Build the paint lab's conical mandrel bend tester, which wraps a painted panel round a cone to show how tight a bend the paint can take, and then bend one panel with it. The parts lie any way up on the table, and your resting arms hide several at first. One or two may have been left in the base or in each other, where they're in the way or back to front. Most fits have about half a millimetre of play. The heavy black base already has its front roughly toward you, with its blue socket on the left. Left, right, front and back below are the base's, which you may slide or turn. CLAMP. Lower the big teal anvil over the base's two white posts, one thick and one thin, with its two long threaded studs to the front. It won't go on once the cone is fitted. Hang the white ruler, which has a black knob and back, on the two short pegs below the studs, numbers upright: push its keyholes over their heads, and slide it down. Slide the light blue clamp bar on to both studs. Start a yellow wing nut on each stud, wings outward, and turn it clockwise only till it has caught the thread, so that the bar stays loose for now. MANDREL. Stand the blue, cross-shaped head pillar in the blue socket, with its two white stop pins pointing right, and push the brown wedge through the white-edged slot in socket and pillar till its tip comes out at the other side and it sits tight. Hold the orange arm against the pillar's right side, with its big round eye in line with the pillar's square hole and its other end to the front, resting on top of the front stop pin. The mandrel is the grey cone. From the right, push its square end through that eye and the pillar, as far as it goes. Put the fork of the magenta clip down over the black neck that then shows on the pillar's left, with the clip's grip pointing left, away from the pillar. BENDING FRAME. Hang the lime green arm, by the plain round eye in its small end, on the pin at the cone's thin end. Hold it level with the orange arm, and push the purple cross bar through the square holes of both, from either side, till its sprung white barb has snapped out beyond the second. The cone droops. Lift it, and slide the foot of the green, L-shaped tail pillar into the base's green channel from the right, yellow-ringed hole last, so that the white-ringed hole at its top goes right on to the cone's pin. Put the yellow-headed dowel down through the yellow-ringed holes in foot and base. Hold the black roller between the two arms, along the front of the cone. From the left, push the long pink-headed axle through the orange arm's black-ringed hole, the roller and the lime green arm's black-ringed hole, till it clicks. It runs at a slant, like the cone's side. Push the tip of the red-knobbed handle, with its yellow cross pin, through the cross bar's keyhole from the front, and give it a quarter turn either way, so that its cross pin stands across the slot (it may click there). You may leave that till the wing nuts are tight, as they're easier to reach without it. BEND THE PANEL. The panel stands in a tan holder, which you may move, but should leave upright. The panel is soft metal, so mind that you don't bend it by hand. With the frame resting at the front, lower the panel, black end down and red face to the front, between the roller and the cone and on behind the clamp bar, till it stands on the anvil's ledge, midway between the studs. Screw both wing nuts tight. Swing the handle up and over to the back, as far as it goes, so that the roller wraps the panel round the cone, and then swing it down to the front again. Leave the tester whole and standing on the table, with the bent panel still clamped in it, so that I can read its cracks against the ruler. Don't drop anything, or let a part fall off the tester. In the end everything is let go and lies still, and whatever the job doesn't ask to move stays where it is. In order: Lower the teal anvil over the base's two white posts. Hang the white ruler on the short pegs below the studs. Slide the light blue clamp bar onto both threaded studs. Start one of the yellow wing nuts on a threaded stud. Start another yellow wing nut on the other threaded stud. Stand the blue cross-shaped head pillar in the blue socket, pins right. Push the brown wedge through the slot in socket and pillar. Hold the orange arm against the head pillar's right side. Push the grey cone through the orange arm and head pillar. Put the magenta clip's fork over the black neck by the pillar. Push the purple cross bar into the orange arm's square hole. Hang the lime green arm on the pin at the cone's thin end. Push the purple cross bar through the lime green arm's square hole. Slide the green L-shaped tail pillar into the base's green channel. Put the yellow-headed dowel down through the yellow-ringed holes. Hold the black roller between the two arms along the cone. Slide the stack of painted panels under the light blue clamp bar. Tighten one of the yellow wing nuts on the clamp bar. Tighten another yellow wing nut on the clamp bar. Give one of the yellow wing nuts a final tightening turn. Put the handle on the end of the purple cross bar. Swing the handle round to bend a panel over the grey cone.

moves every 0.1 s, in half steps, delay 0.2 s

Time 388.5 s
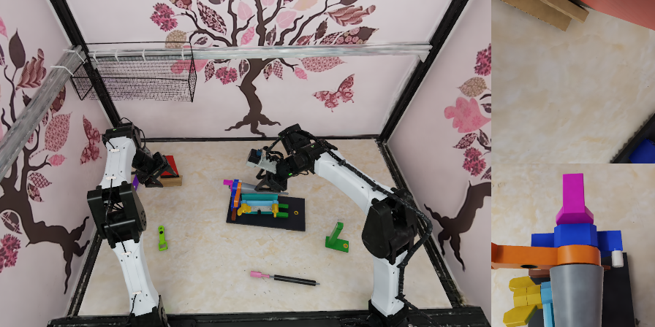C551 R510679380432573510518503598044 L430693394539591512576460552054

R501510498 L416498503525532539500
R501510498 L412496502526534542500
R502510501 L426494499522526537500
R502508501 L414494495520528540500
